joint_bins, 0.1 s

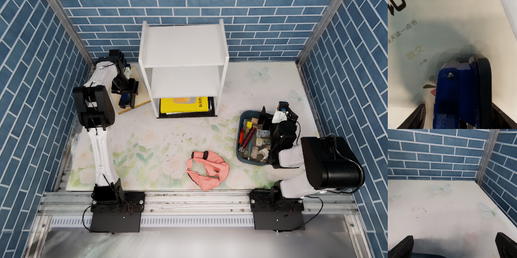R joints 0 88 10 68 11 -5, 354 -338 122, 97 -19 -16, -17 -98 12, 93. L joints 4 143 124 -60 1 7, 527 339 24, 18 0 -98, -5 -100 -1, 73. Camera -110 9 845, 46 0 -89, -1 -100 0

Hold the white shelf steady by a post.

131 116 130 115 130 125 255 128 125 138 119 129 129 203
